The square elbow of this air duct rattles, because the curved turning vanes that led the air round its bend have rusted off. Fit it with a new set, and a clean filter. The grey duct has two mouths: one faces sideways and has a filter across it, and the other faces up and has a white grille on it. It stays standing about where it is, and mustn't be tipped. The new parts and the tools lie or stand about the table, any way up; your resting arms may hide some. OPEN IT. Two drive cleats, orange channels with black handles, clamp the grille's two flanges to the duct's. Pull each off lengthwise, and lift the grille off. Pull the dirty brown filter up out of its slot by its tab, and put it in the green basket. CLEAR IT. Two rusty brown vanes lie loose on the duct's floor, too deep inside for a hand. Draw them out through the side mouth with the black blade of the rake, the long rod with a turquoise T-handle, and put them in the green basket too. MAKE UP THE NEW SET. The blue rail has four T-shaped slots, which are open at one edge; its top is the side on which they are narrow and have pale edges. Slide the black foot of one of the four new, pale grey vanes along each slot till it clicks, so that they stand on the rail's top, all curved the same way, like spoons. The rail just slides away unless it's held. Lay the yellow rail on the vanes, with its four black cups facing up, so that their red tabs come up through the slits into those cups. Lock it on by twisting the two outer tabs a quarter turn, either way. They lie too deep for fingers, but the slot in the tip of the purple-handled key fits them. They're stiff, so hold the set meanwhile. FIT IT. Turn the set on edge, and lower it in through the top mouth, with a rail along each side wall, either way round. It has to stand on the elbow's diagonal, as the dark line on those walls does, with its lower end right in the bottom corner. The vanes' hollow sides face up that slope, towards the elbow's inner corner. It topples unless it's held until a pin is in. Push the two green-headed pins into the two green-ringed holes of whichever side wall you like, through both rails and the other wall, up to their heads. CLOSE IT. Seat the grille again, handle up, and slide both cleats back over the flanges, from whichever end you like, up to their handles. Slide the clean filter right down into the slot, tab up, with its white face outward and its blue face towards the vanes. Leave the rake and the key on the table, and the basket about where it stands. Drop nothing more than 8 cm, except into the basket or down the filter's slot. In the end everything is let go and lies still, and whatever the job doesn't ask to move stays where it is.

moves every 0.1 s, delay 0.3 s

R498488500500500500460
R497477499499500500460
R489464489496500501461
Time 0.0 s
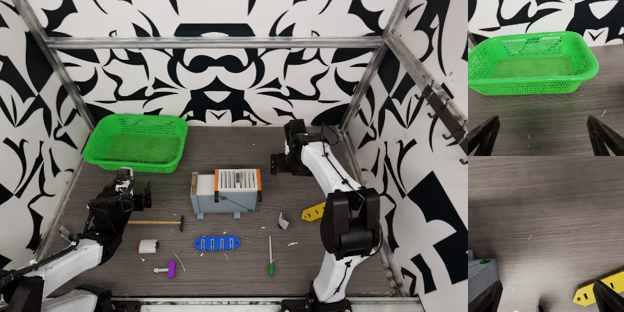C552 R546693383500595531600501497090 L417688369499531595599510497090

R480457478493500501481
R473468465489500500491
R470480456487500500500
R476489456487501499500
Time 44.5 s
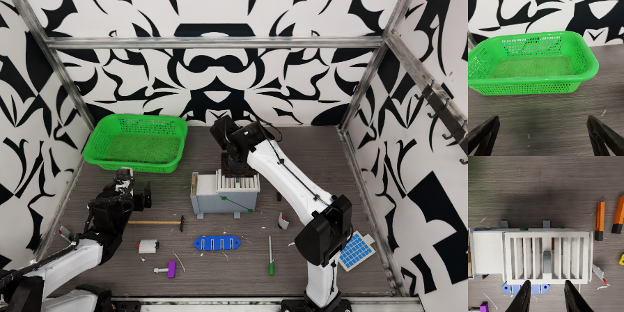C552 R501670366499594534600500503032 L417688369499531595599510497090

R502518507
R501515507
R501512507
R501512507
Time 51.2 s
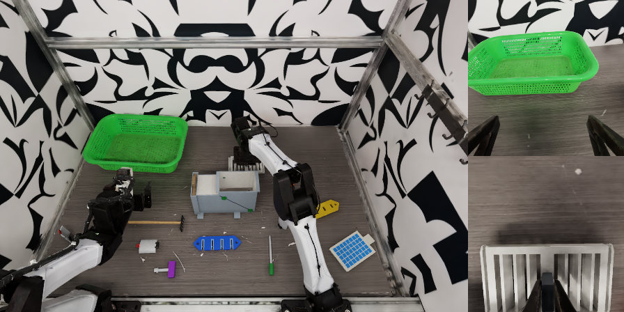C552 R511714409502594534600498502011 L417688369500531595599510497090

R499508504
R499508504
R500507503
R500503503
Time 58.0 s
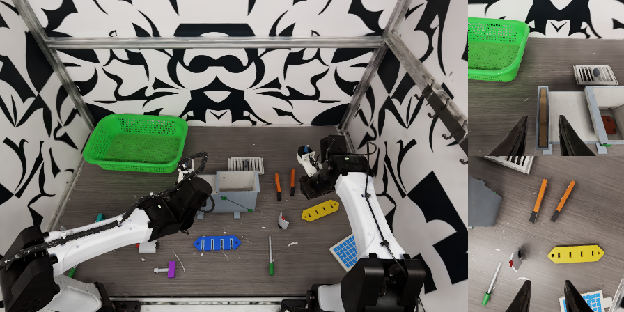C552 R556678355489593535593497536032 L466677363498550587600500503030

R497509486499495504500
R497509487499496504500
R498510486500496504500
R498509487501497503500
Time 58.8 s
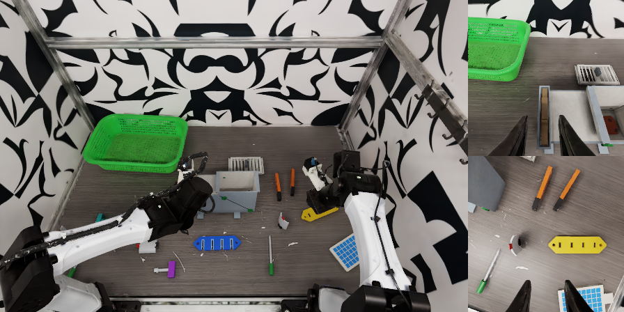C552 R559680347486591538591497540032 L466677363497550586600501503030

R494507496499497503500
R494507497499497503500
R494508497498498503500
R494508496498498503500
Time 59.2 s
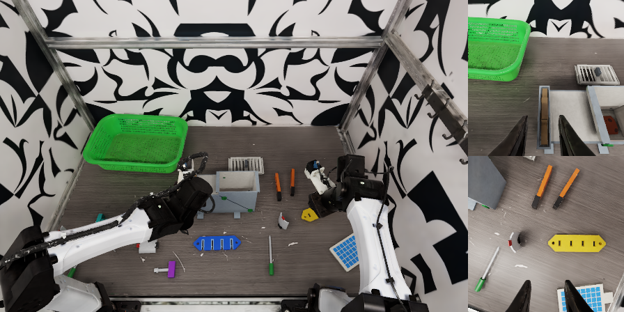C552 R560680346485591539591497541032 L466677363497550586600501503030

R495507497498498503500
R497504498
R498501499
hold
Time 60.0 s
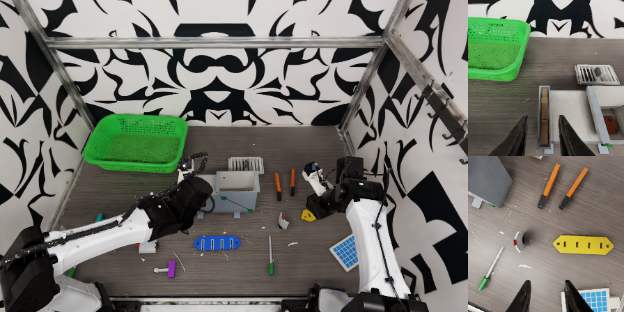C552 R558681345482591538590500543032 L466677363497550586600501503030

L498512510
L498512510
L497515511
L496516510
L496517510
L495515507
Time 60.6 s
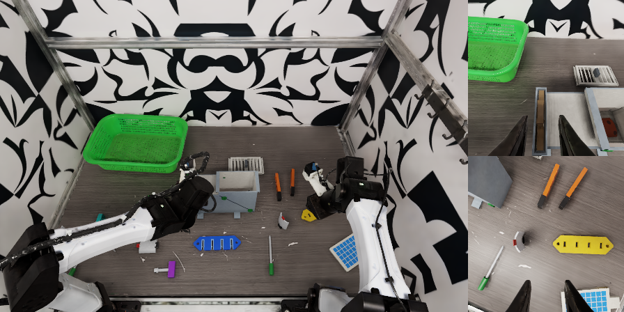C552 R558681345482591538590500543032 L467679365498550587600499503030

L495513506
L495512506
L495514507
L494515507
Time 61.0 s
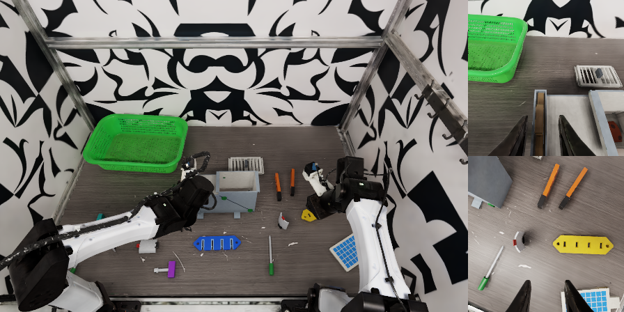C552 R558681345482591538590500543032 L467681367498550587600499503030

L494515506
L495511505
L495509503
L495508502
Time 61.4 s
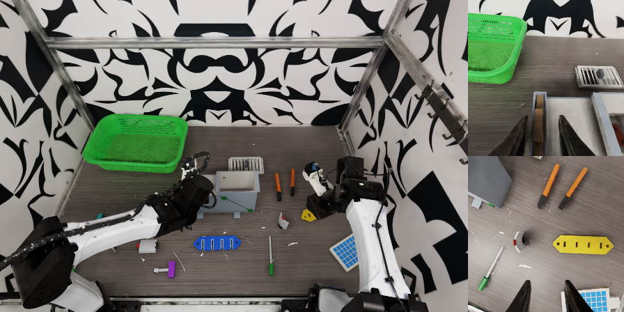C552 R558681345482591538590500543032 L467683369498550587600499503030

L494508501
L494508501
L494508501
L495507501
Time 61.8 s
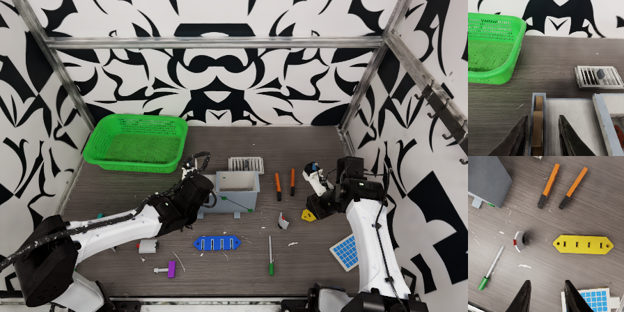C552 R558681345482591538590500543032 L467684369499549587600499502030

L497504500
L499502500
hold
hold
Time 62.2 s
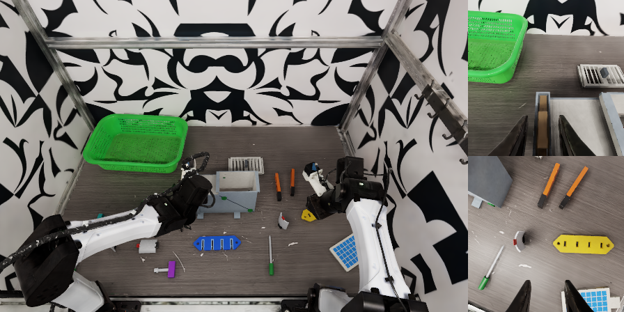C552 R558681345482591538590500543032 L466686370498550586600500502030

hold
L499500500500500500470
L500500500500500500470
L500500500500500500489
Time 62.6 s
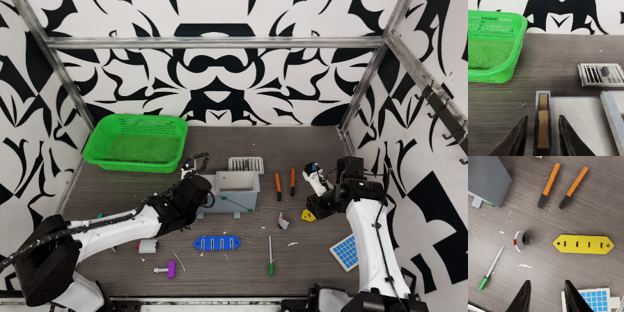C552 R558681345482591538590500543032 L466686370498550586600500502030

L500500500500500500493
L499500500500499500492
L500500500500500500492
hold
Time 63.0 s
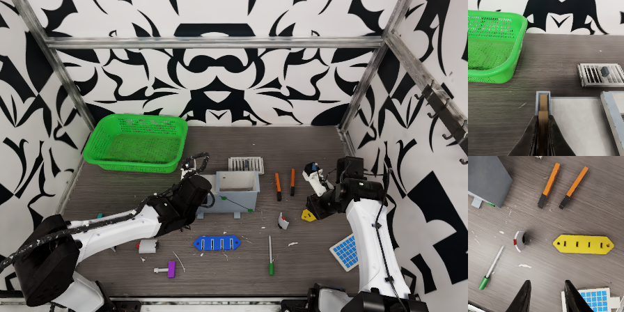C552 R558681345482591538590500543032 L466686370498550586600500502009

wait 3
L500493500
L499487500
L499473500
L499459500
L499445499
L498435499
L498425498504500499492
L498418498506500498492
L498427499508500498492
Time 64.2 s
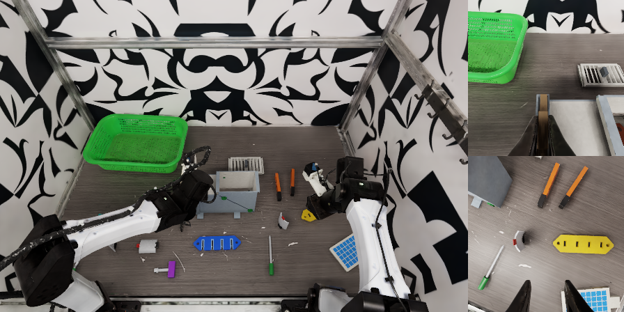C552 R558681345482591538590500543032 L466681370497555584600502502009

L496422499509500498492
L496417500510500498492
L495424499510500498492
L487435510508502502492
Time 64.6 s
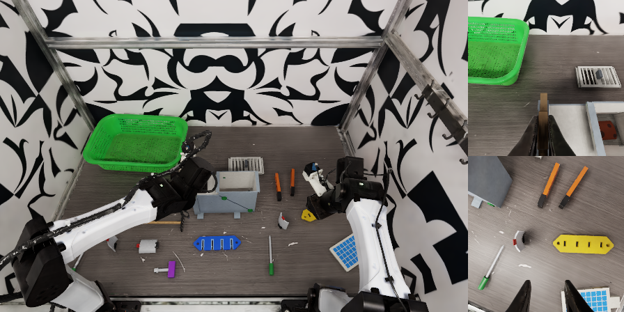C552 R558681345482591538590500543032 L466671370497558581600503502009

L480450521505504506492
L483462520504504506492
L477472528504504510492
L473485533503504513492
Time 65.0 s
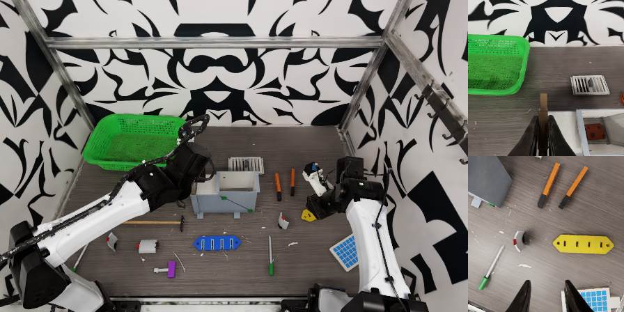C552 R558681345482591538590500543032 L466657372500556583600502498009

L473492538502506513492
L488491527502508508492
L492489526504510507492
L492487529505511506492
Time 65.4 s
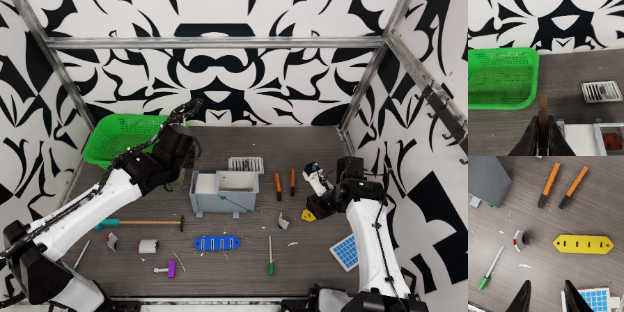C552 R558681345482591538590500543032 L458653380496556583599512497009

L485489537506510507492
L490490529505508505492
L492490528506509505492
L491489529507510505492
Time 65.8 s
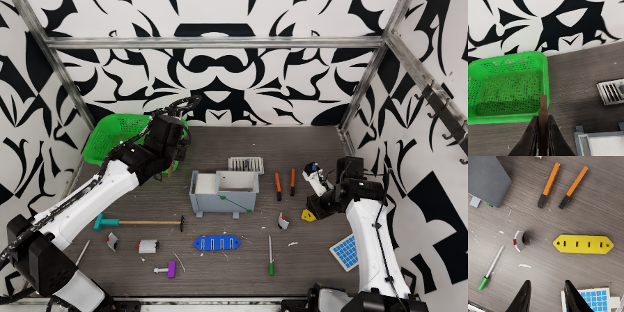C552 R558681345482591538590500543032 L449656390495556582597523491009

L485491535508510506492
L487491528507507505492
L489495527507508505492
L489497527508509506492
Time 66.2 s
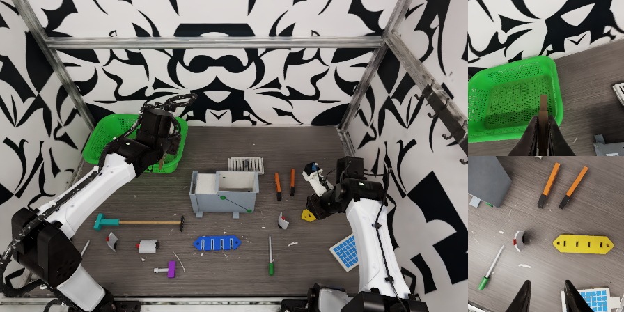C552 R558681345482591538590500543032 L443658399496555584594530485009

L482500532508509507492
L485500525507507506492
L487503524507507506492
L488503524508508506492
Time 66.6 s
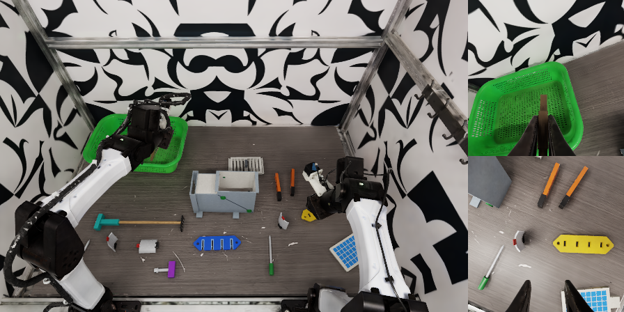C552 R558681345482591538590500543032 L437659405497552585592535482009

L482506529509509507492
L485503523508506505492
L487506520508507506492
L490508519509508506492
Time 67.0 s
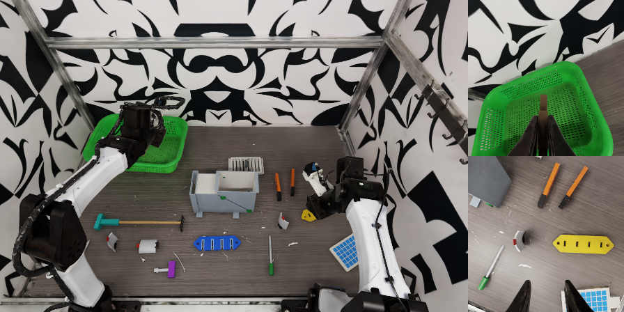C552 R558681345482591538590500543032 L428665413497550587588543479009

L486513522509509507492
L484520520508507506492
L489519515508506505492
L497512511509506504492
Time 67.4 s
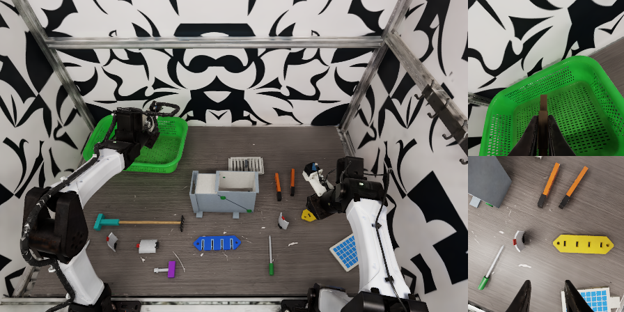C552 R558681345482591538590500543032 L421672418496547588583550477009

L502504510509506503492
L501498510509505502492
L501497508508504501492
L502498506507504500492
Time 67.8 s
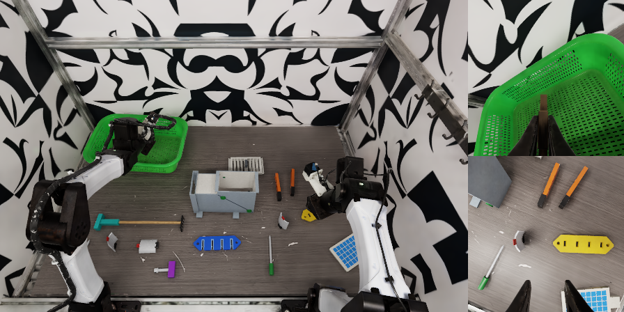C552 R558681345482591538590500543032 L416683420497547588580555474009

L504499504506503500492
L505499504505503500492
L504499503505503500492
L504499503504503500492
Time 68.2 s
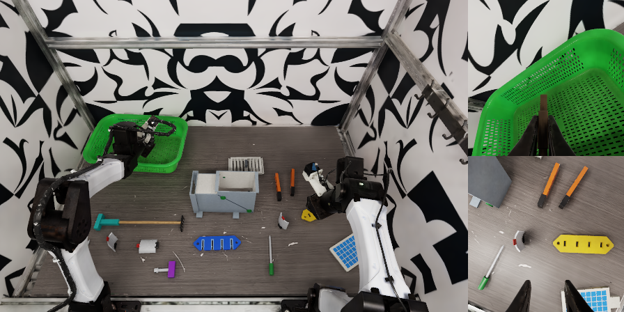C552 R558681345482591538590500543032 L416686421498544590578557474009

L504499503504502499492
L504496504504502499492
L504494504504502499492
L503493504504502499492
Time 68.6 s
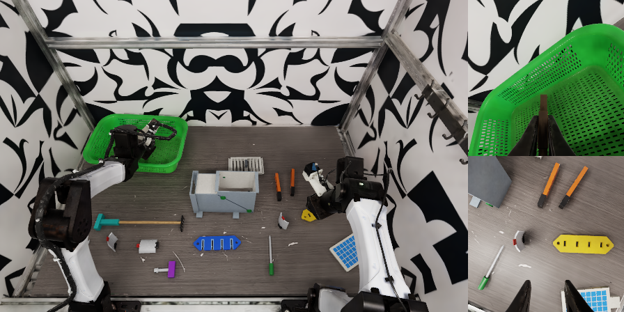C552 R558681345482591538590500543032 L416688420498544590578557473009

L503493504504502499492
L503493504504502499492
L503493504504502499492
L503494503503501499492
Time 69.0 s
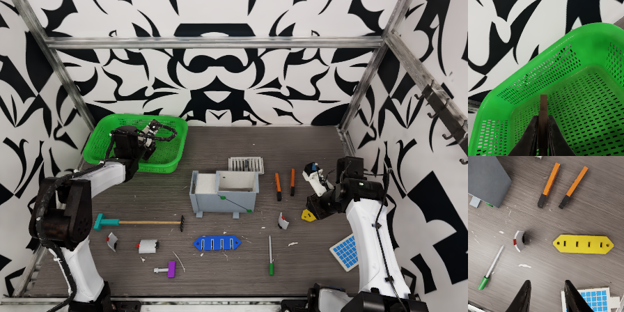C552 R558681345482591538590500543032 L416688420499543590578557474009

L502496502
L501498501
hold
hold
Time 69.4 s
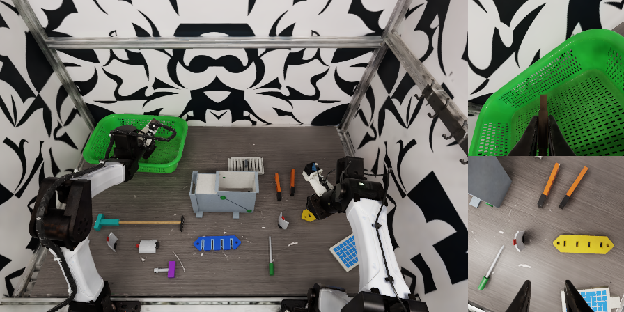C552 R558681345482591538590500543032 L416687421500541591578558474009

hold
L501500500500500500526
L501500500500500500526
L501500500500500500520
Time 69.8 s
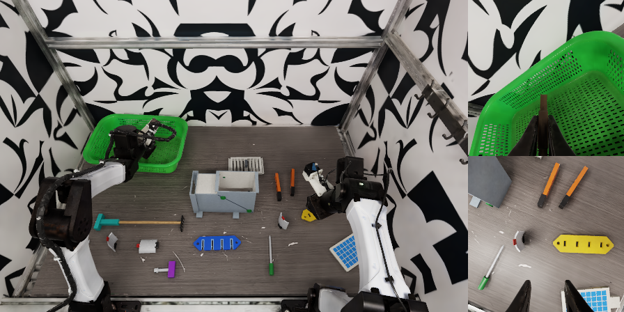C552 R558681345482591538590500543032 L416687421500540592578558475009

hold
hold
hold
hold
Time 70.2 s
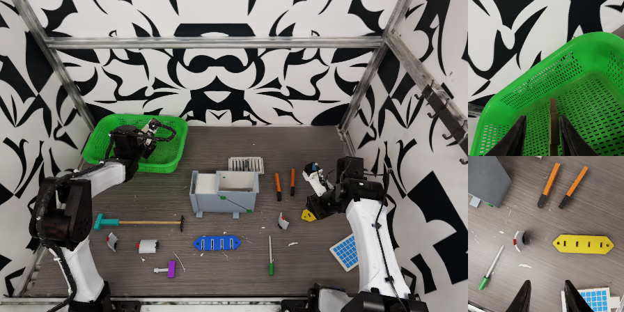C552 R558681345482591538590500543032 L416686421500540592578558475033

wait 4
L501494489
L502486477
L495479466497499500500
L489464461497498499500
L489461471
L481481473494496497500
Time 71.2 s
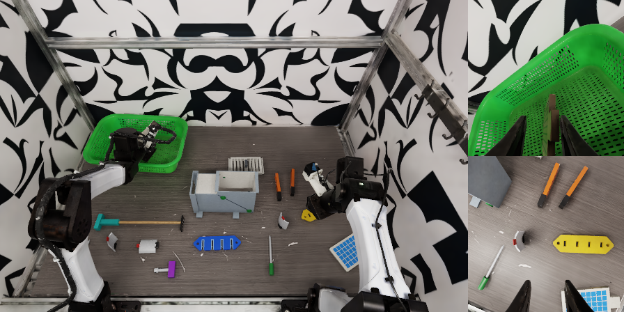C552 R558681345482591538590500543032 L416689416500544590577557472034

L471507473487494496500
L466520472483493496500
L467520467482493494500
L472515464484493493500
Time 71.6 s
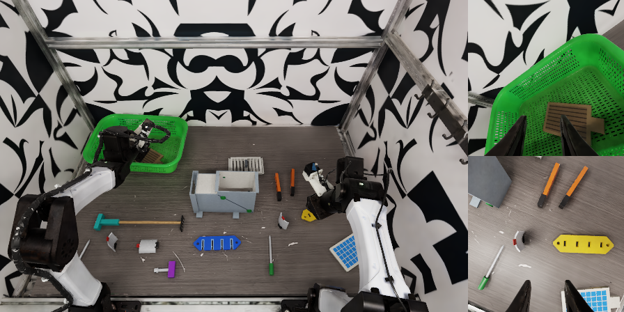C552 R558681345482591538590500543032 L414679410499543590578556474034

L475511464485493493500
L476512461485493492500
L477514459485493492500
L479514459485493492500
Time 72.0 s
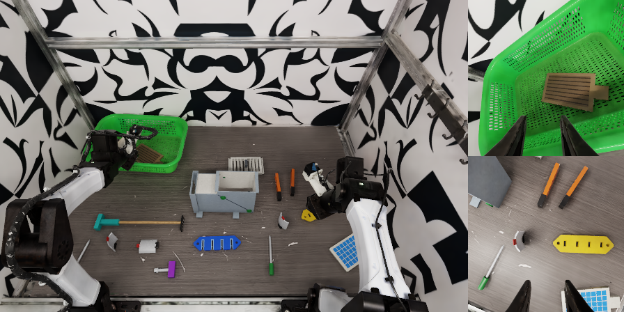C552 R558681345482591538590500543032 L401687402493560580583548471034

L481514457485492491500
L482513455485492491500
L484512455486492491500
L485512453486491491500
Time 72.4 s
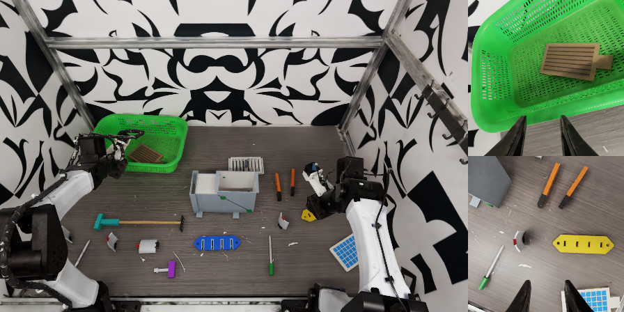C552 R558681345482591538590500543032 L394692393491570571587540471034

L488512452485491490500
L490511453486491490500
L491511451486491490500
L493511449485490490500
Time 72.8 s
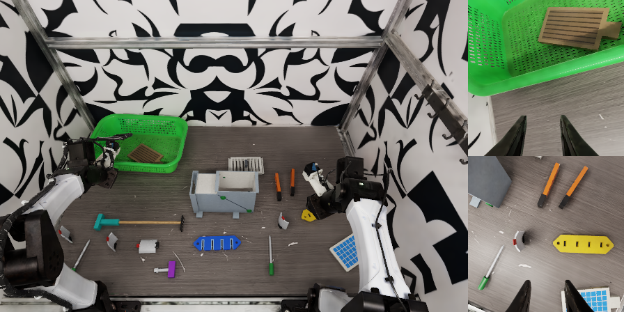C552 R558681345482591538590500543032 L388697382490580560592531474034

L495510451486491490500
L497510450486490490500
L499510447485490489500
L500509449486491490500
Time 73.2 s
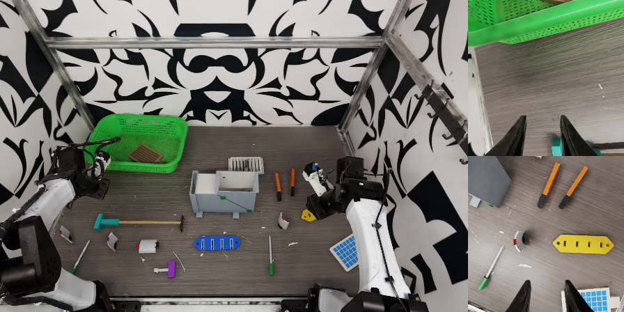C552 R558681345482591538590500543032 L383701370491588547596521480034

L502507452487491490500
L504506456488492491500
L505505460489493492500
L505503465491493493500
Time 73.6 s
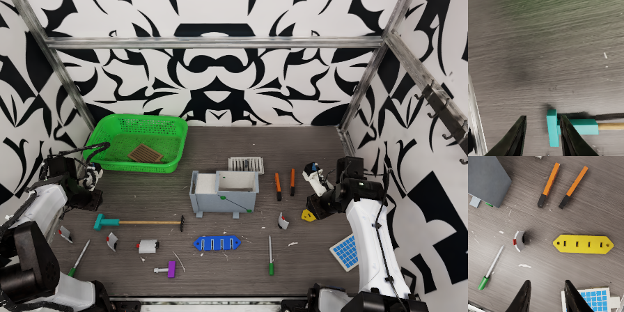C552 R558681345482591538590500543032 L381706356494594534599511488034

L506502470493494494500
L505501474494495494500
L505501477494496495500
L504501479494496495500
